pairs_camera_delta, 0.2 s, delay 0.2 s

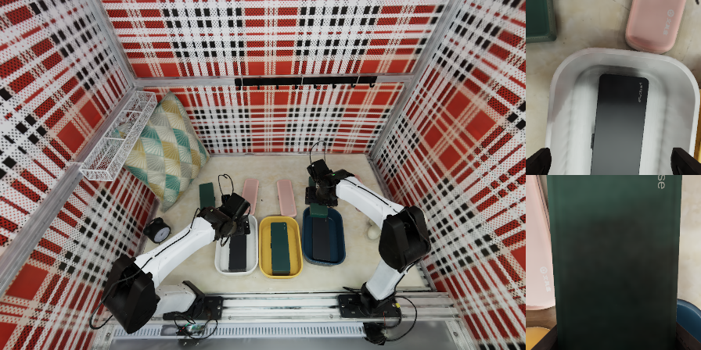R 231 108 898, 6 35 93, 99 6 -8, 68. L -118 205 824, 0 29 96, 99 -14 5, 87. Camera 888, -1 -63 -77

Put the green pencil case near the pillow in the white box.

R: position x=+6 y=+103 z=-84 rotation rx=+1.2 ry=+1.4 rz=+2.8 grip=-15 | L: position x=-85 y=-73 z=+60 rotation rx=-3.1 ry=-3.0 rz=+0.2 grip=+1
